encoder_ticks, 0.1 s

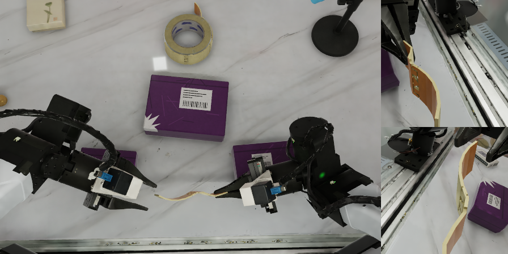R joints 26 71 19 13 -69 -55, 141 -57 124, -18 96 -23, 92 24 30, 2. L joints -25 70 45 -51 63 82, 132 79 163, -28 -85 -45, -93 36 -10, 38. Camera -1 5 851, 35 -1 -94, -2 -100 0
2342,2854,2267,2191,1258,1419,2,1767,2849,2559,1462,2769,2979,38

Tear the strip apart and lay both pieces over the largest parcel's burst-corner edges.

2342,2854,2267,2191,1258,1419,0,1730,2836,2534,1568,2750,2892,37
